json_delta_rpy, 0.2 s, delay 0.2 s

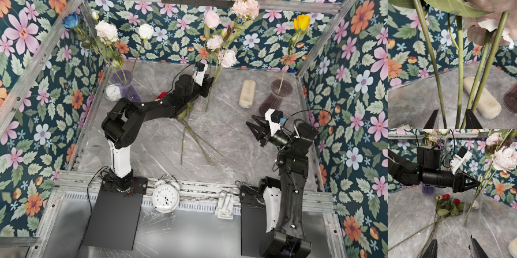R 218 -200 278, 61 78 -11, 79 -62 0, 34. L 463 -32 223, 80 -59 -14, -57 -81 12, 30. Camera -183 -6 946, 46 3 -89, 8 -100 1

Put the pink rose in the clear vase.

{"left": {"position": {"x": -12.7, "y": 7.7, "z": 0.3}, "rotation": {"roll": 0.0, "pitch": 0.3, "yaw": 0.2}}}
